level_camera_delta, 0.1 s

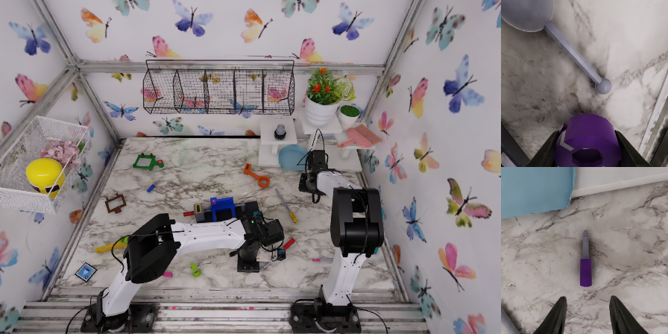R 250 818 573, 12 87 48, 97 0 -25, 41. L 1 847 283, -1 100 1, 0 1 -100, 52. Camera 881, 1 77 63, 100 -1 0

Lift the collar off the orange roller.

R500500500500500500501 L501505500500500500459
